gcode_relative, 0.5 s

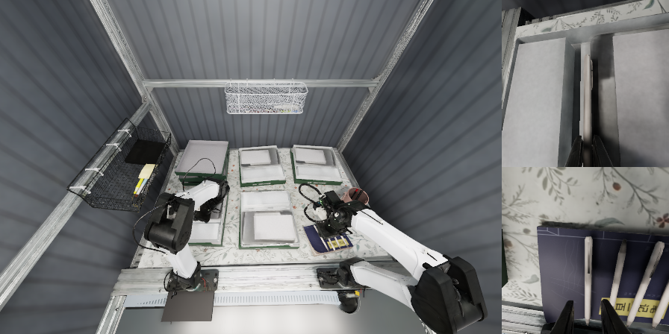R 159 -256 64, -2 2 -100, 24 -97 -2, 24. L 238 328 72, -16 64 -75, 98 0 -21, 7. Camera -46 68 798, 63 0 -78, -1 -100 -1

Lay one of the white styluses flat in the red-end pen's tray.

T1 G91 G1 X-0.6 Y-0.5 Z-6.3 A0.2 B-0.2 C0.1 S24.4
T2 G91 G1 X1.1 Y1.4 Z0.8 A0.3 B-0.5 C-0.1 S20.2
